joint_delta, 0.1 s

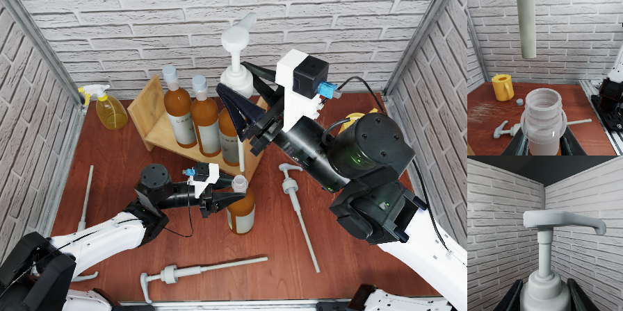R joints 48 69 86 2 -2 0, 253 -23 585, 61 72 32, 76 -65 0, 44. L joints -33 86 37 48 52 1, 251 -19 248, 8 -100 -1, -100 -8 0, 29. Camera -49 -22 892, 52 2 -86, -2 -100 -3

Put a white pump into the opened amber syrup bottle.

R505492473517510514456 L500500500500500500471
